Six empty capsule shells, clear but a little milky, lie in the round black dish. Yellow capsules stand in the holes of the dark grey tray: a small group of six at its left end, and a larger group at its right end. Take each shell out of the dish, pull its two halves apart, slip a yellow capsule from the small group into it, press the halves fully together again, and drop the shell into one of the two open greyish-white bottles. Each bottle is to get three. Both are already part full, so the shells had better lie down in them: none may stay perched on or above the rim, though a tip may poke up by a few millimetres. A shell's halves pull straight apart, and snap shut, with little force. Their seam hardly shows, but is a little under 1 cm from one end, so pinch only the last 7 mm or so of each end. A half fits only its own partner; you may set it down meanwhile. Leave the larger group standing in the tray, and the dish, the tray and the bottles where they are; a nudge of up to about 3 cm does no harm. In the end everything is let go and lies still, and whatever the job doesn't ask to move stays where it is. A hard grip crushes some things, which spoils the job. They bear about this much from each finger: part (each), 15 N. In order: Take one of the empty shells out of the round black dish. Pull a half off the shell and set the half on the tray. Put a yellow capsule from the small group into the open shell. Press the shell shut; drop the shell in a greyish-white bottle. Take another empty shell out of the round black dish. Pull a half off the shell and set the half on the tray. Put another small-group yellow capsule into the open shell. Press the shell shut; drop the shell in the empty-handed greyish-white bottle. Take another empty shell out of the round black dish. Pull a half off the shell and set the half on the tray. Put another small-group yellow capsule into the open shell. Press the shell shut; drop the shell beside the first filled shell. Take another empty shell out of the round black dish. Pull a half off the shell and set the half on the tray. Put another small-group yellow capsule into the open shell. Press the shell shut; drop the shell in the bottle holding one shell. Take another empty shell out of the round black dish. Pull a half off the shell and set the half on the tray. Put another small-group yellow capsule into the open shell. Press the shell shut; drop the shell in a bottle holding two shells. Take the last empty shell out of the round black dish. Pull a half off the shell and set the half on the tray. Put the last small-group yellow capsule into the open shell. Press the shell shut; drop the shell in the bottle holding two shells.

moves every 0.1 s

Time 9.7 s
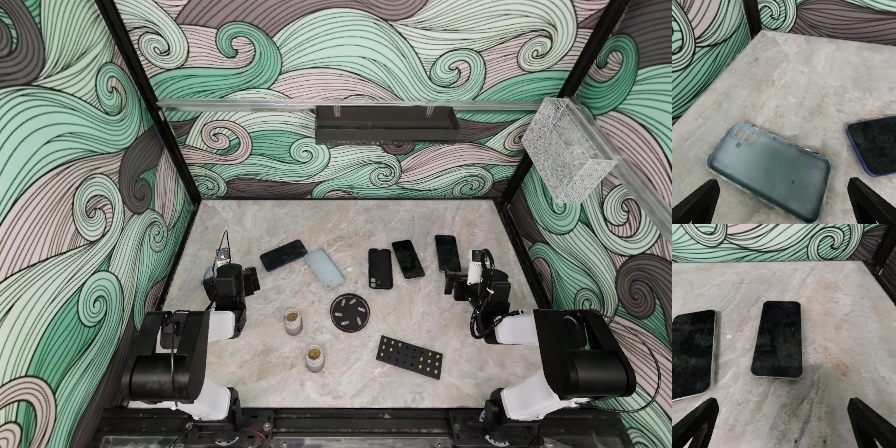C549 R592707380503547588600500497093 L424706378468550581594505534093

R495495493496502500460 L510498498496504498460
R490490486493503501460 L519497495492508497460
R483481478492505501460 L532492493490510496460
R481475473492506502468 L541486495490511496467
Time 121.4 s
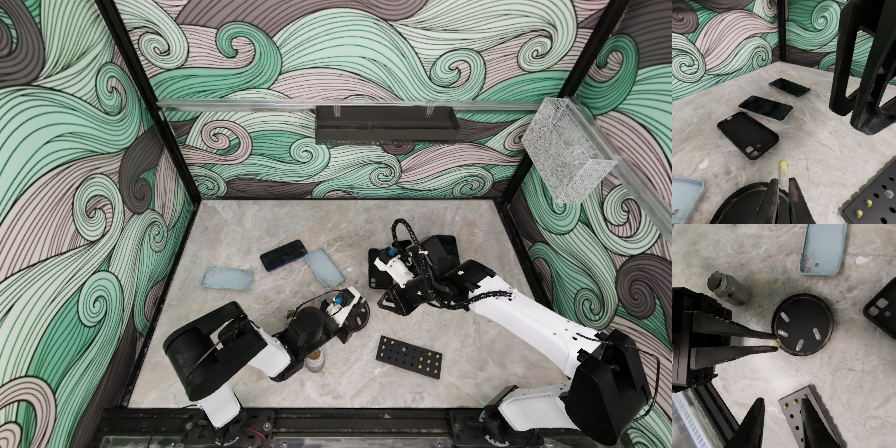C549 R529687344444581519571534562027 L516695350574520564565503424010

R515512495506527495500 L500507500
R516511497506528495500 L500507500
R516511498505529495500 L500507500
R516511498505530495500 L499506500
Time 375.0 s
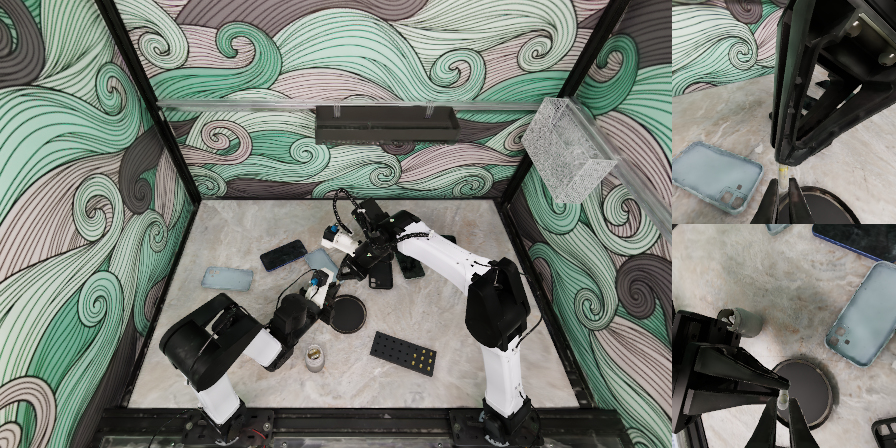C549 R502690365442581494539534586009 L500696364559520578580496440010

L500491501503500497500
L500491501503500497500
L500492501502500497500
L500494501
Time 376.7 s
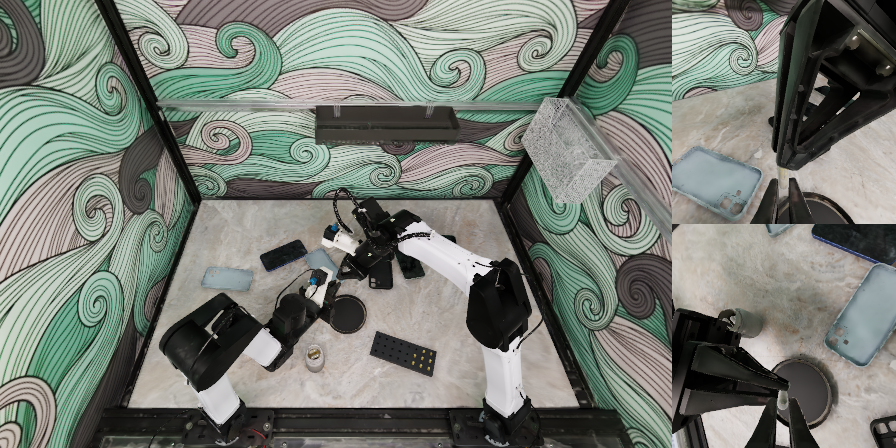C549 R502689365442581495539533586009 L500694364560518578580494440010

L500496500502500499500
L500493501
L500494501
L500494501
L500494501
L500494501
L501494501
L500494501
L500494501
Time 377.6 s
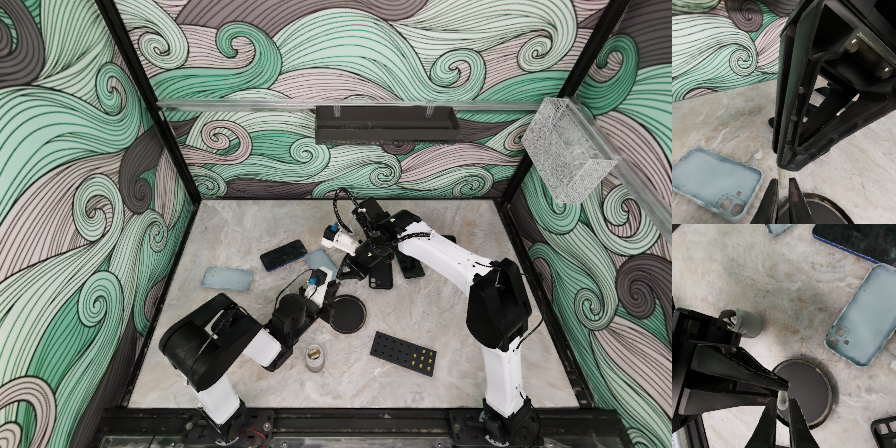C549 R502689365441581495538534586009 L500694364560517578580494440010

L501495501
hold
R500502500
R500502501
R500502501
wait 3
L501498500501500499500
L501497500
L501497500
L501497500
L501499500
L501502500500500500500
L500504500499500501500
L500507500498500502500
R500501501500500500521 L500507500
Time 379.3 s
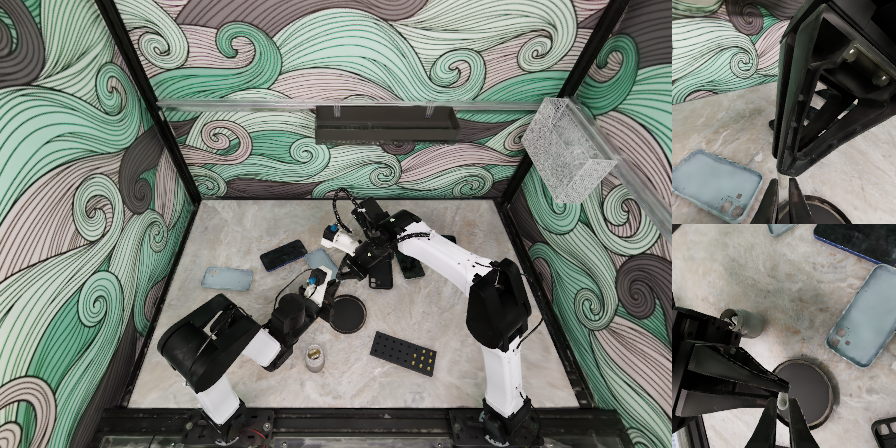C549 R502689365442581494538534586014 L500693364560516579580494440010

R500501500500500500521 L500507499
R500500500500500500511 L500508499497500502500
R498498498 L500508499497500502500
R498498498 L499508499497500502500
R498498498 L499508499497500502500
R499496498500499501500 L499513498496500503500
R499494498 L499517497494500504500
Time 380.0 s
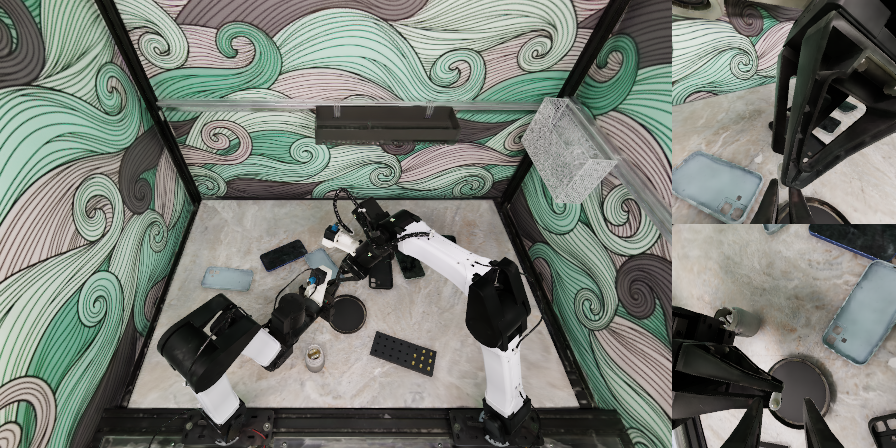C549 R502690366443582495540533586029 L500693364560516579580494440010

R499487498502499503500 L498520497493500505500
R498480498504499504500 L497523497492500506500
R498465498507499507500 L495522492491501508500
R499451497510499509500 L493520485490502509500
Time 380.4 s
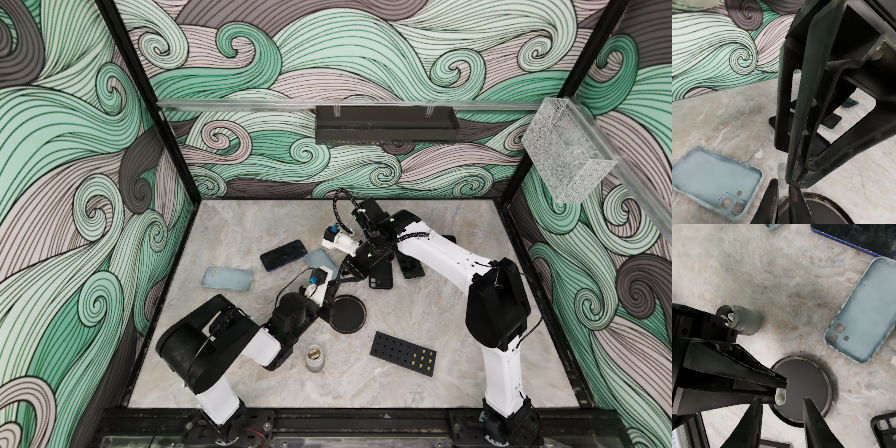C549 R502689365443582495539533586029 L500693364560518578580494440010

R506439501513501511500 L490518477488504511500
R513431505514503512500 L487523471485506513500
R513442506512503510500 L487534471483506515500
R521457516509506508500 L486543466479508519500
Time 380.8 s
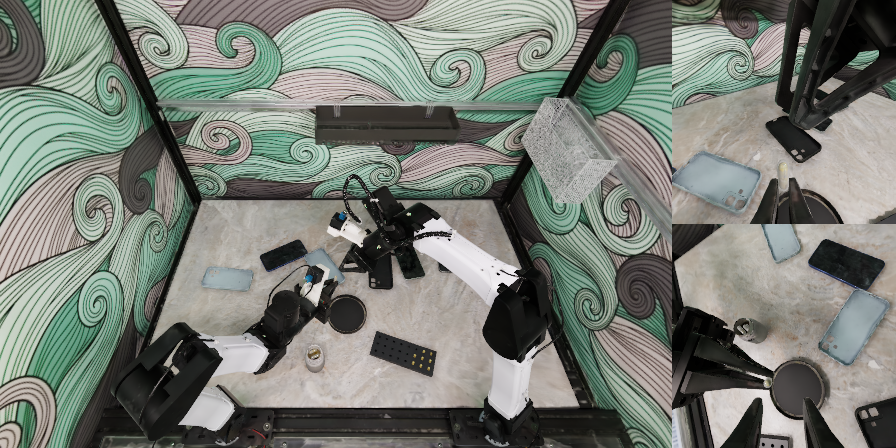C549 R505675365437578503539528588029 L498686359562521576578495438010

R528468523507508506500 L485548462476509522500
R528472524506508505500 L484546463477509522500
R528472523507508505500 L483543460476510524500
R526472522507508505500 L482543457474511526500
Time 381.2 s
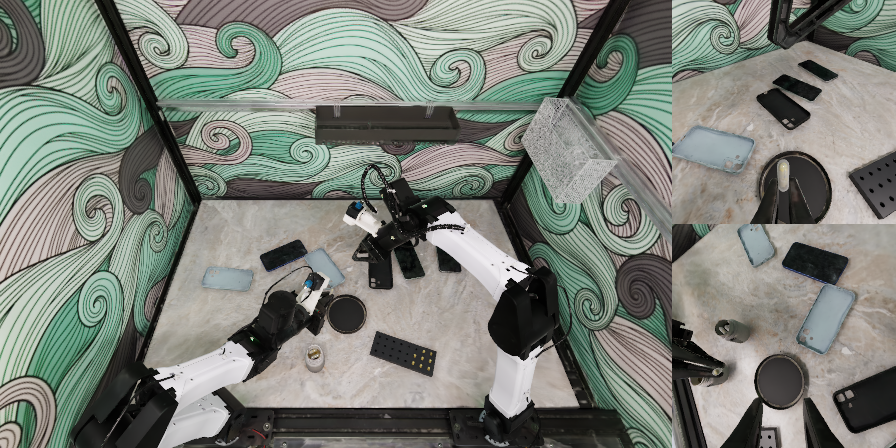C549 R514675373438578510547528584029 L496689351563538567573497432010

R521472518508506505500 L479539452473512528500
R518472515507505505500 L477538448472512529500
R511473509507503505500 L476542445471513531500
R505473504508501505500 L474544442471513532500
